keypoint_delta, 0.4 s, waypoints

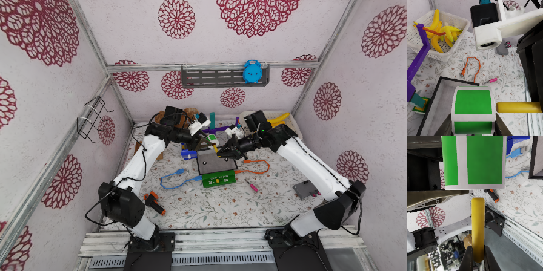R 61 563 373, -85 53 -6, 53 85 -1, 11. L 5 569 449, 85 50 16, 28 -17 -95, 40. Camera 881, -1 77 64, 100 2 0

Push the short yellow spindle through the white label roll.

R500498502506511500494493500 L500500500489507538511493462
